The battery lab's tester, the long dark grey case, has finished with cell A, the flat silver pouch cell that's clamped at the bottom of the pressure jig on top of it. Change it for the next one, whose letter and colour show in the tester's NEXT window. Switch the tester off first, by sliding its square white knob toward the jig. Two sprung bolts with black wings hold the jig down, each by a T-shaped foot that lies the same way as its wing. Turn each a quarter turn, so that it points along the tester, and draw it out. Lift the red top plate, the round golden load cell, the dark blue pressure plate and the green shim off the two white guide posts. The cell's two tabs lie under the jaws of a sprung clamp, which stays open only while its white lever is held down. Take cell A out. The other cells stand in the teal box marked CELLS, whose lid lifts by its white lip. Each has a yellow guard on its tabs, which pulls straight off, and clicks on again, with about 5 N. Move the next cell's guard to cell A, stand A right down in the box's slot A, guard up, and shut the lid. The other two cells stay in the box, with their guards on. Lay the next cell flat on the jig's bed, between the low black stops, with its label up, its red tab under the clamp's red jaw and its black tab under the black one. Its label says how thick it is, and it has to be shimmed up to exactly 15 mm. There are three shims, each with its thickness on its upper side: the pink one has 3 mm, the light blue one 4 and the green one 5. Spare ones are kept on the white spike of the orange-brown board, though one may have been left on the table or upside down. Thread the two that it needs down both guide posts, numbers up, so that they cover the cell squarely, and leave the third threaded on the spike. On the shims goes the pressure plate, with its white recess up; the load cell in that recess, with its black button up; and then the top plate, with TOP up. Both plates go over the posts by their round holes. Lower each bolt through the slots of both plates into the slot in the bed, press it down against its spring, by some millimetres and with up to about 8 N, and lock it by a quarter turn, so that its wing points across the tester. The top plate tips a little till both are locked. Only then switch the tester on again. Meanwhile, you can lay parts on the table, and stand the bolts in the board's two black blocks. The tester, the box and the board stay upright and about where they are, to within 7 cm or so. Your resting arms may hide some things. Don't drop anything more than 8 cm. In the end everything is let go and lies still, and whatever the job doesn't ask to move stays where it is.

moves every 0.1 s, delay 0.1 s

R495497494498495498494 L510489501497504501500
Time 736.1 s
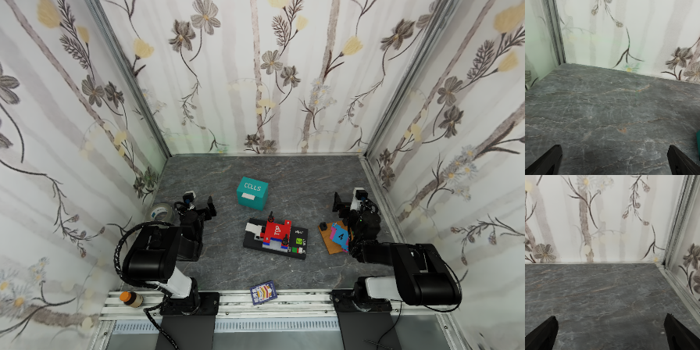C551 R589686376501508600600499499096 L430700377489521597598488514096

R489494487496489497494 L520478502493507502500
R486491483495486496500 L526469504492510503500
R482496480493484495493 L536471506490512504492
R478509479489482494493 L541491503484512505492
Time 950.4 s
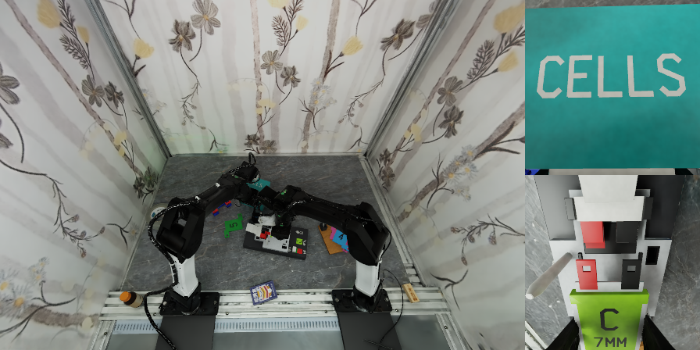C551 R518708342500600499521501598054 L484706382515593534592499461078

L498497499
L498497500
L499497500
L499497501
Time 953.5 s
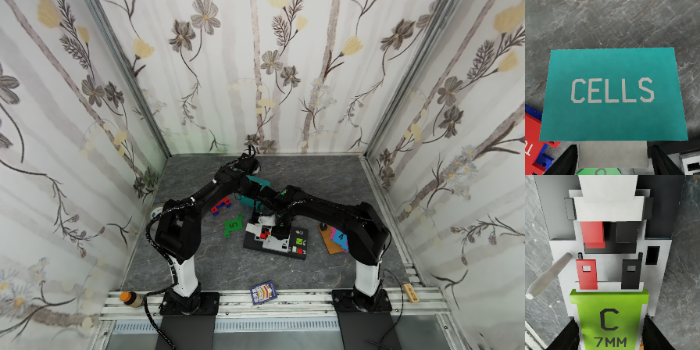C551 R518708342500600499521501598054 L485696385516591537592499461066

L500501501500500499494
L500501501500500500494
L500500501500500500494
L500501501500500500494
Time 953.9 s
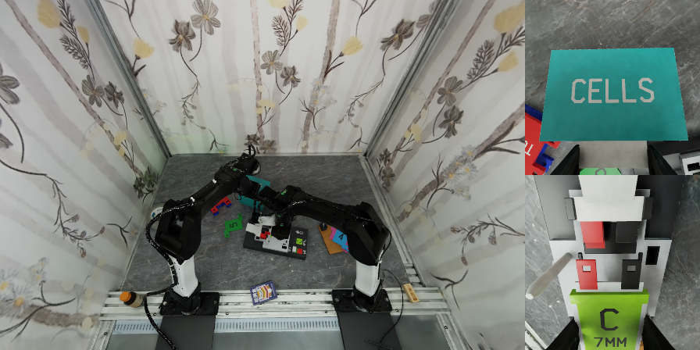C551 R518708342500600499521501598054 L485696385516591537592499462058

L501501501500500500494
L501501501500500500494
L501501501500500500495
L501501501500500500495
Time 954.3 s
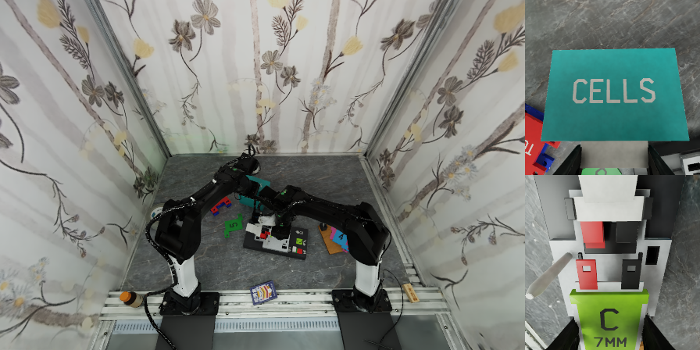C551 R518708342500600499521501598054 L485696385516591537592499462056

L501501501500500500507
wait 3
L500507498499500500500
L499512496498500500500
L499512496
L498517494497500501500
L498520493497500501500
L498523492496500501500
L497523493496500501500
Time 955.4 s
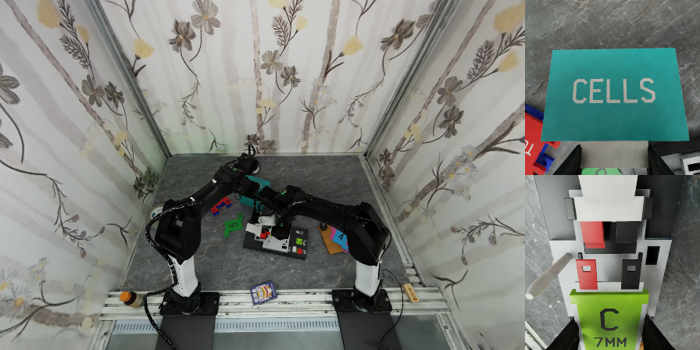C551 R518708342500600499521501598054 L485696385516591537592499462056

L497524493496500501500
L498525493496500501500
L498527493496500501500
L499526494497500501500
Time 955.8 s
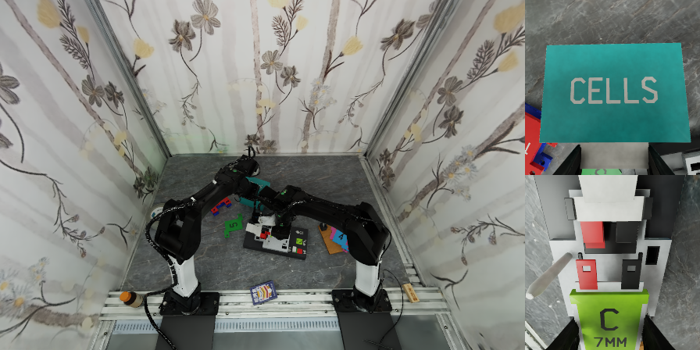C551 R518708342500600499521501598054 L484698384516592536592499462056

L499523495
L499521496
L499518498
L499517498
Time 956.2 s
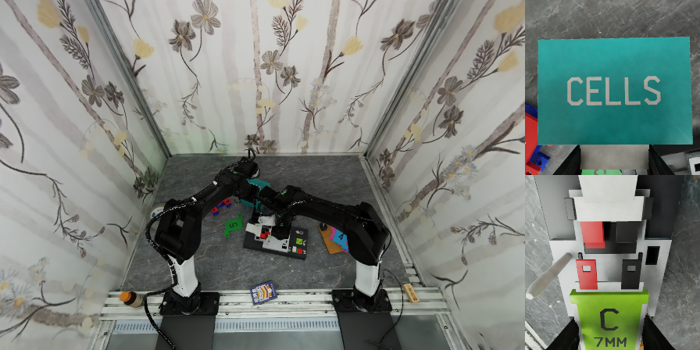C551 R518708342500600499521501598054 L484700383515592535592499462056

L500516499498500500522
L500515499498500500522
L499512498498500500514
L499506496
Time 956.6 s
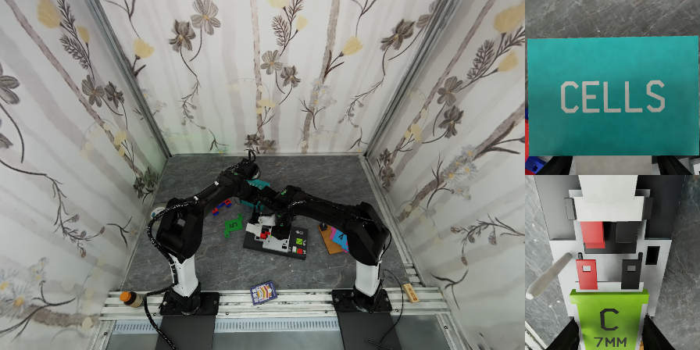C551 R518708342500600499521501598054 L484703383516593535592499462077

L499501497
L499499497
L498499497
L498499497
L498499497
L498499497
L498499497
L498499498
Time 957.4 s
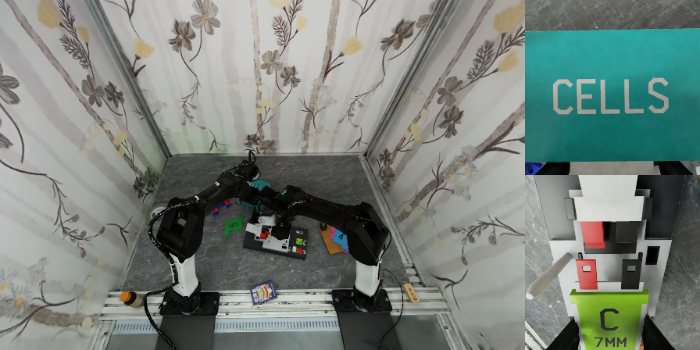C551 R518708342500600499521501598054 L484705383516593534592498461078

L499498499
L499498500
L500498500
L500497500
